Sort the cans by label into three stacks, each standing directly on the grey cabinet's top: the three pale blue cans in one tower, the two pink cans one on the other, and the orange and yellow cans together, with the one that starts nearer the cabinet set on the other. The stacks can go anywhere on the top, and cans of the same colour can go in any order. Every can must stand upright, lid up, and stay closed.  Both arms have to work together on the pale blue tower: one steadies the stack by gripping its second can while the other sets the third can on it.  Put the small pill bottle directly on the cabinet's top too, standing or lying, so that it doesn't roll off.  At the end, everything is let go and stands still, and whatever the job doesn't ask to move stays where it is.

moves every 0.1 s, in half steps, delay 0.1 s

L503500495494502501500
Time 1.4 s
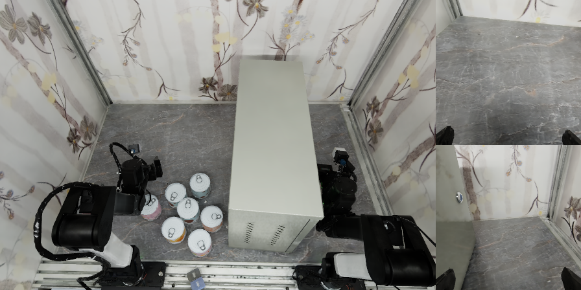C556 R588690368515508599599503485095 L423713379488545588599501513094

L504500489488504499500
L506480481486508499500
L508452481488510499500
L507424477488512499500
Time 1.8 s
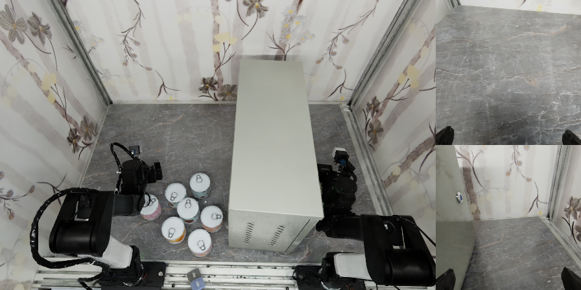C556 R588690368515508599599503485095 L424714376489551585599502512094

L507418469484512501500
L507422450476514499500
L508430436471516500500
L507438420465518501500
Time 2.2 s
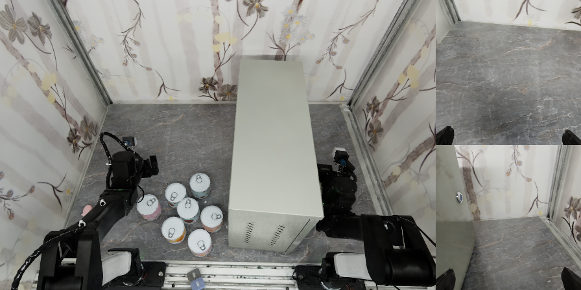C556 R588690368515508599599503485095 L424697373494552585600501507094

L510440408463520500500
L513440392463522500500
L516440381461524500500
L518444367461526500500
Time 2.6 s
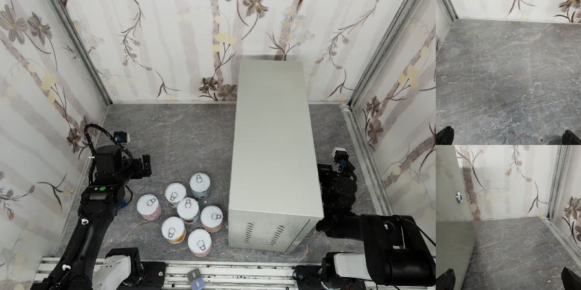C556 R588690368515508599599503485095 L425683362499561579600501500094

L520446359459526499500
L523452347459528501500
L527456338459530501500
L527462338461530502500
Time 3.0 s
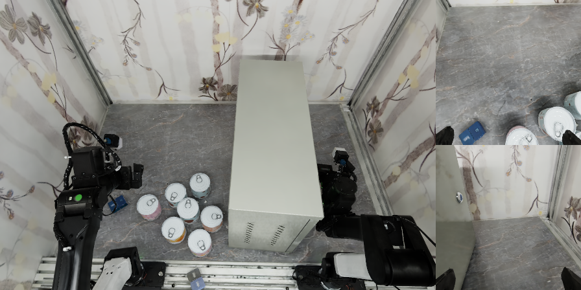C556 R588690368515508599599503485095 L426669344506571570600502490094

L528466342463528500500
L527478367469524500500
L526484387474522498500
L521494423480516498500
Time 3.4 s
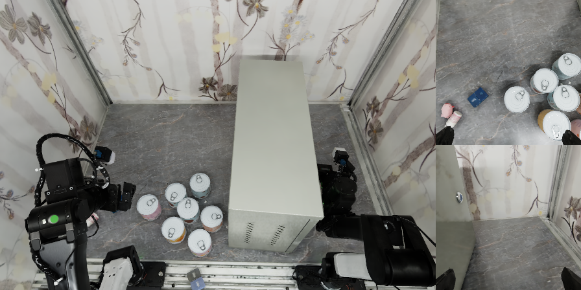C556 R588690368515508599599503485095 L426660323509580560598503482094

L514492446488512499500
L515496468492510498500
L514498481497508497500
L515498489497508495500
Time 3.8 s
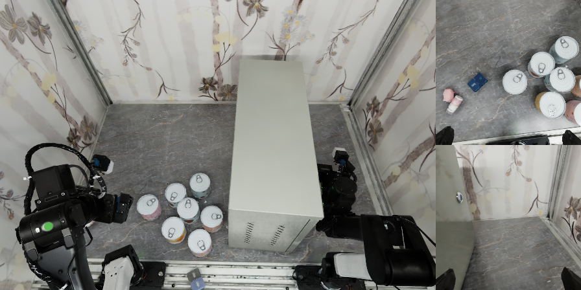C556 R588690368515508599599503485095 L426659317508583556598503481094

L512498492499506496500
L512496492499506496500
L511496494501506496500
L509496496
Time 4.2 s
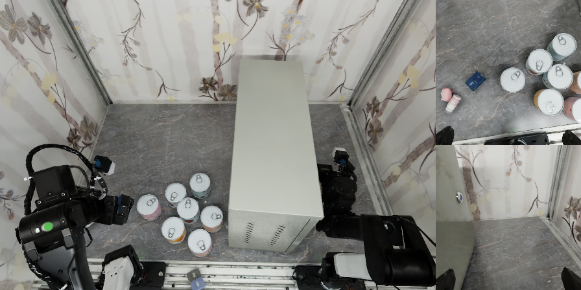C556 R588690368515508599599503485095 L427660317510583555598502479094

L506498499
L504498499
hold
hold
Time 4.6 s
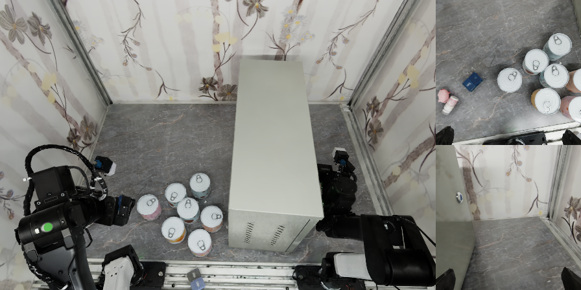C556 R588690368515508599599503485095 L428659316512583555597501477094

hold
hold
L486508509502490500483
L474516517506482501483
L452540524508464502491
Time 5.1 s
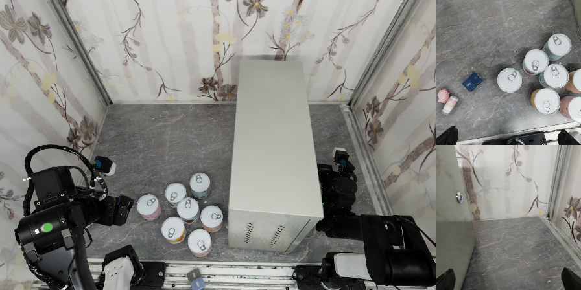C556 R588690368515508599599503485095 L428659316511583555598501478082

L434562531512452503500
L413582534516438503500
L394590536519426508500
L382594536520422511500
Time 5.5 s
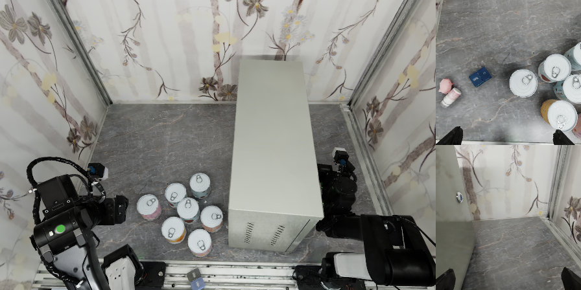C556 R588690368515508599599503485095 L420672319500582557600499501078

L376588533524420513500
L369584527527418516500
L369582521529420518500
L374576514526424520500
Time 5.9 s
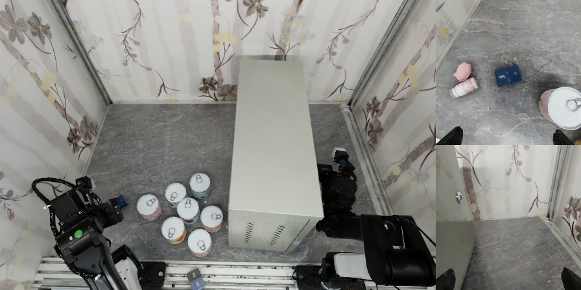C556 R588690368515508599599503485095 L406692321478580556593499537078

L380570507524428522500
L397552502522438521500
L408540499520444523500
L431524497517458518500
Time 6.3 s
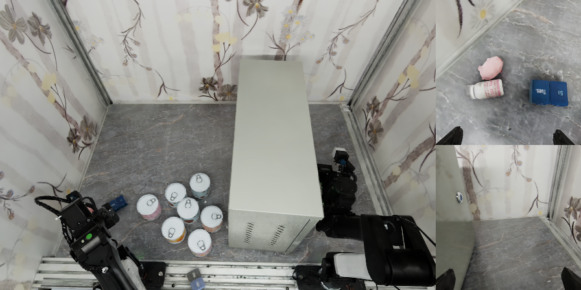C556 R588690368515508599599503485095 L393708320460576550578500563078

L449520497511470515500
L464506496508480512500
L472500498506484510500
L478494499506488510500
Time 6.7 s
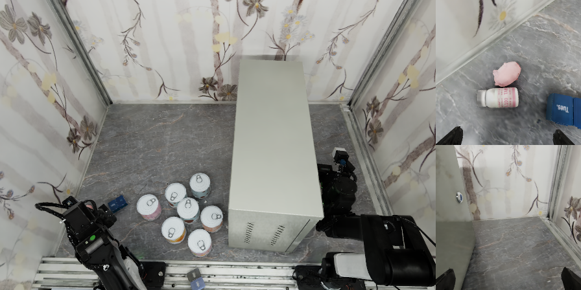C556 R588690368515508599599503485095 L389712320452574548571500571078

L480496498505488507500
L482498496503490507500
L482500496503490507500
L484500497503490507500
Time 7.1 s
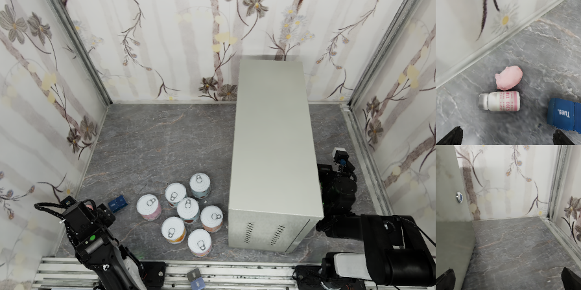C556 R588690368515508599599503485095 L387711320449572548569501572078

L491502496501494504500
L494498499
hold
hold
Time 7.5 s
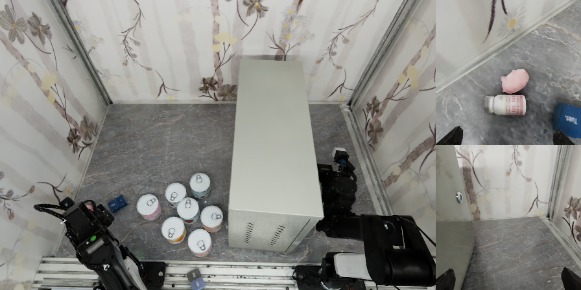C556 R588690368515508599599503485095 L386712320447571546567502574078

hold
hold
L494502507503500503500
L487504514505500505500
L478518518505500505500
